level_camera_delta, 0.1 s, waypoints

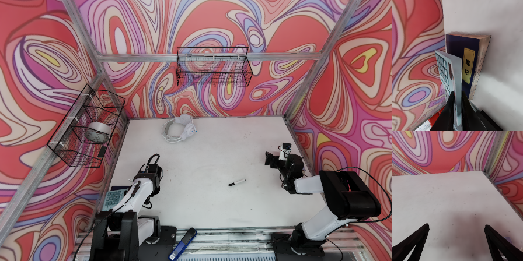R 426 793 489, 5 40 92, 100 5 -7, 93. L -319 792 247, -74 68 -5, 67 74 7, 12. Camera 869, -1 77 64, 100 1 0

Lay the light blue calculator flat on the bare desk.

R500500500 L501469499497500500488
